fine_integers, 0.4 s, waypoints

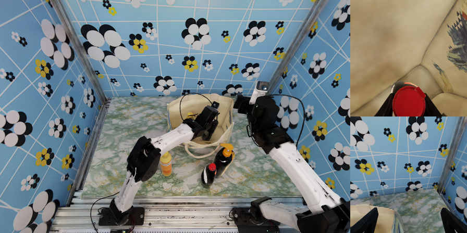R 400 -258 388, 97 -16 -16, -17 -99 -3, 87. L 426 -130 175, 66 -44 -61, -57 -82 -1, 38. Camera -112 63 898, 62 0 -79, 0 -100 0
39979,-25773,38803,23153,-2280,19791,8664,42619,-12980,17459,24903,-7828,12338,3845

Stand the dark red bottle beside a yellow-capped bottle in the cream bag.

34133,-23020,37113,23189,635,20204,8777,42489,-13509,18159,24572,-7914,12449,5628
